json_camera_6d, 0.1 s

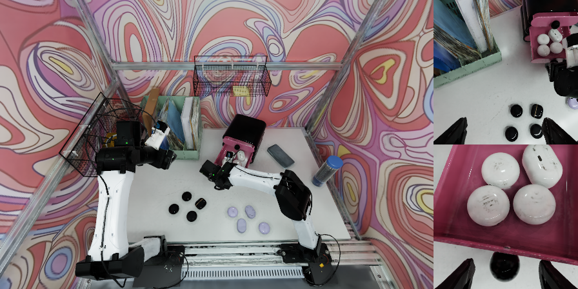R 56 145 902, 20 -2 98, 96 20 -19, 62. L -194 33 672, 31 -1 95, 90 33 -29, 73. Camera 881, 0 -64 -77
{"right": {"position": [0.056, 0.145, 0.902], "rotation": [0.197, -0.979, -0.056, 0.960, 0.204, -0.192], "gripper": 0.062}, "left": {"position": [-0.194, 0.033, 0.672], "rotation": [0.316, -0.943, -0.107, 0.898, 0.333, -0.286], "gripper": 0.073}}

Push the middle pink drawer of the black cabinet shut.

{"right": {"position": [0.055, 0.143, 0.899], "rotation": [0.244, -0.963, -0.116, 0.938, 0.265, -0.222], "gripper": 0.063}, "left": {"position": [-0.194, 0.033, 0.672], "rotation": [0.316, -0.943, -0.106, 0.898, 0.334, -0.285], "gripper": 0.074}}
